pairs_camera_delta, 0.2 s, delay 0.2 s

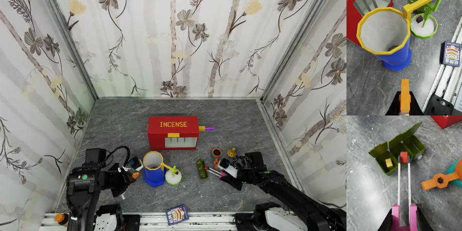R 245 294 861, -60 24 76, 45 -68 58, 29. L -165 255 711, 52 27 81, 49 69 -54, 13. Camera 891, 1 -63 -77

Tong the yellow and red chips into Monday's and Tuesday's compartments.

R: position x=-1 y=-3 z=-1 rotation rx=+0.7 ry=-0.2 rz=+0.4 grip=-3 | L: position x=+0 y=+0 z=+0 rotation rx=+0.0 ry=+0.1 rz=-0.1 grip=-13
